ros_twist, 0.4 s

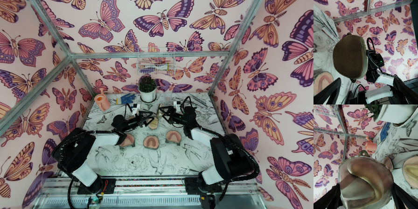R 377 -83 201, 51 85 -12, 8 -19 -98, 89. L 330 -14 228, 31 -94 14, -26 5 96, 95. Camera -49 -48 798, 64 0 -77, -1 -100 -1

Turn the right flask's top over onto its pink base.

right_twist: {linear: {x: 0.002, y: 0.001, z: -0.002}, angular: {x: 0.08, y: -0.01, z: 0.00}}
right_gripper: {position: 0.060}
left_twist: {linear: {x: -0.004, y: -0.015, z: 0.001}, angular: {x: 0.00, y: 0.01, z: 0.00}}
left_gripper: {position: 0.095}
